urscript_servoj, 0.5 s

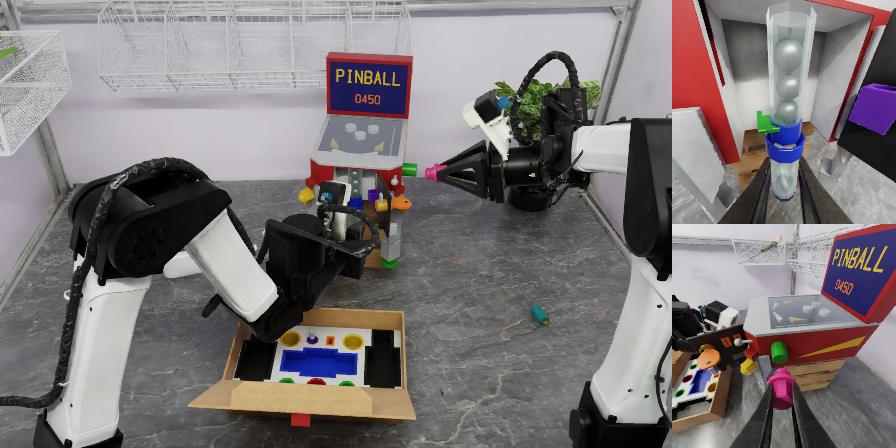R joints -4 95 68 -18 -69 -43, 396 -177 228, 33 91 -25, 94 -34 -1, 19. L joints -48 115 46 66 -20 -1, 387 -33 138, 89 -46 -6, -46 -89 2, 24. Camera -357 22 678, 81 -3 -58, -4 -100 0
servoj([-0.0684, 1.6498, 1.1816, -0.3153, -1.2055, -0.7473]) # right
rq_move(200) # right
servoj([-0.8311, 1.9985, 0.8110, 1.1489, -0.3532, -0.0260]) # left
rq_move(187) # left

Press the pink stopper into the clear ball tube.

servoj([-0.0684, 1.6498, 1.1816, -0.3153, -1.2032, -0.7473]) # right
rq_move(235) # right
servoj([-0.8302, 2.0213, 0.8167, 1.1505, -0.3539, -0.0258]) # left
rq_move(219) # left
